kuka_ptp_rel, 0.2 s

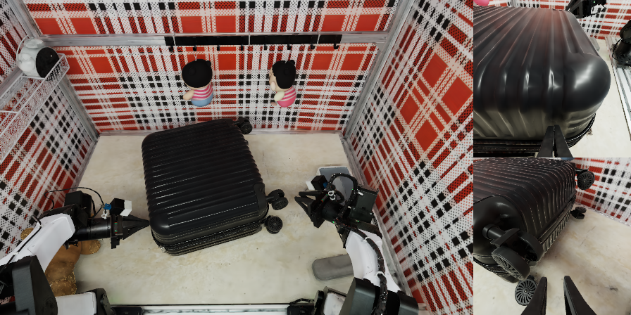R joints -21 64 31 -10 -59 -40, 300 -262 179, 66 66 -35, 71 -70 1, 20. L joints 16 73 39 -53 71 87, 224 201 168, 26 -90 -33, -96 -29 2, 0. Camera -122 -67 885, 64 0 -77, -1 -100 -1

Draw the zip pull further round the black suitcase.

R: GRIP(19.6)
L: PTP_REL {A1 -0.83, A2 -9.67, A3 -7.21, A4 14.55, A5 -2.21, A6 -17.73}
